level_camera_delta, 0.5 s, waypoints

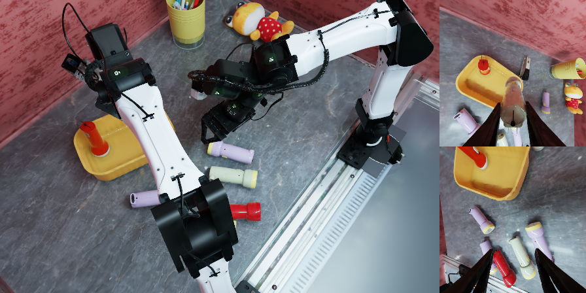R -12 729 469, -46 89 -5, 58 35 73, 61. L -214 620 496, -32 79 53, 45 -36 82, 35. Camera 862, 0 86 51, 100 0 0

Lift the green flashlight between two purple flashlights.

R539545431538452510501 L470554465456515498465
